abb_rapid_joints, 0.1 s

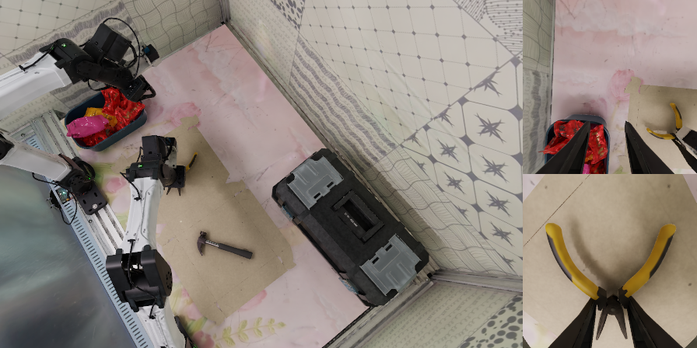R joints 61 137 116 -57 2 10, 253 144 28, 12 18 -98, 77 -63 -2, 41. L joints 12 86 74 -54 2 8, 345 374 166, 40 2 -92, 7 -100 0, 48. Camera 329 -209 938, 16 21 -96, 80 -60 1
T_ROB_R: MoveAbsJ [60.7,137.3,116.3,-56.6,1.9,9.6], vmax, fine, tool0;
T_ROB_R: g_MoveTo 41.3;
T_ROB_L: MoveAbsJ [12.2,86.3,73.9,-54.1,2.1,8.3], vmax, fine, tool0;
T_ROB_L: g_MoveTo 47.7;

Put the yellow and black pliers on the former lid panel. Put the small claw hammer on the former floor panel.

T_ROB_R: MoveAbsJ [60.8,138.1,115.0,-55.7,3.1,8.5], vmax, fine, tool0;
T_ROB_R: g_MoveTo 18.0;
T_ROB_L: g_MoveTo 47.8;
